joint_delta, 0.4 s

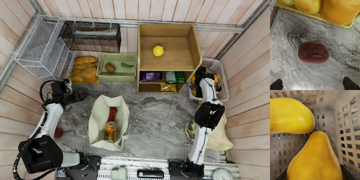R joints -9 150 134 -73 30 88, 485 -469 34, -6 -48 -87, -99 14 -1, 68. L joints 17 92 64 -33 4 -3, 382 406 123, 49 7 -87, 29 -95 8, 92. Camera 73 -2 930, 42 3 -91, 6 -100 0

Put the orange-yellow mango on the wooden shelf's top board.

R501467587424510483496 L500500500500500500501
